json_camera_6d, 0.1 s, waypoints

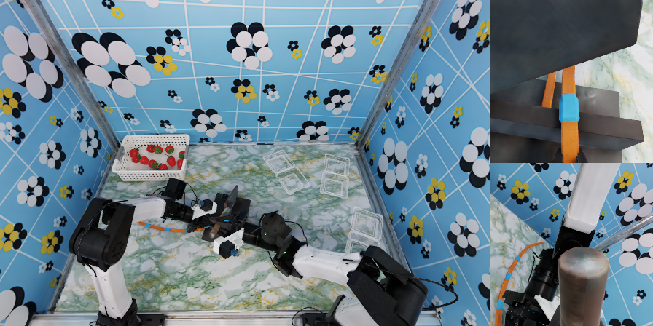R -87 171 730, -95 -22 23, 16 -95 -28, 16. L -107 213 916, 86 35 36, -5 77 -64, 11. Camera 909, -1 -62 -78
{"right": {"position": [-0.087, 0.171, 0.730], "rotation": [-0.278, 0.235, -0.931, 0.155, -0.946, -0.285], "gripper": 0.016}, "left": {"position": [-0.107, 0.213, 0.916], "rotation": [0.500, -0.530, -0.685, -0.053, 0.770, -0.636], "gripper": 0.011}}

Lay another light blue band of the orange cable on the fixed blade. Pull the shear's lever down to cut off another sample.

{"right": {"position": [-0.090, 0.235, 0.771], "rotation": [-0.368, 0.540, -0.757, -0.103, -0.833, -0.544], "gripper": 0.002}, "left": {"position": [-0.108, 0.212, 0.916], "rotation": [0.502, -0.532, -0.682, -0.046, 0.771, -0.635], "gripper": 0.006}}
